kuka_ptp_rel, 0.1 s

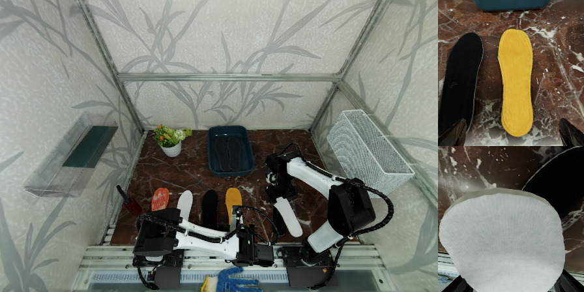R joints 23 94 66 -76 -1 4, 205 -217 95, -23 -8 -97, 31 -95 0, 76. L joints -93 102 69 -60 -45 -96, 97 -6 112, 70 0 -72, 1 -100 1, 90. Camera -119 57 878, 64 0 -77, 0 -100 0

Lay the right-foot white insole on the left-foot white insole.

R: PTP_REL {A1 1.31, A2 0.77, A3 0.78, A4 0.18, A5 -0.55, A6 1.91}
R: GRIP(63.6)
L: GRIP(90.4)
